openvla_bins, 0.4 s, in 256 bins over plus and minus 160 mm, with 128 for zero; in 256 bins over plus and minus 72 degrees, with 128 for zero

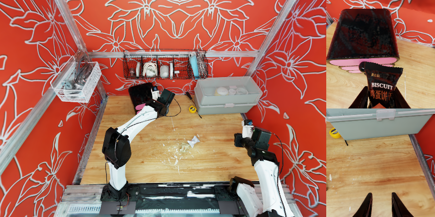R 436 156 794, 9 -17 98, 99 7 -7, 31. L -43 -29 866, -22 -18 96, 95 -25 17, 33. Camera 874, -1 -64 -77

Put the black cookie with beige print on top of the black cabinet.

128 128 128 128 128 128 83 107 79 161 134 124 122 88
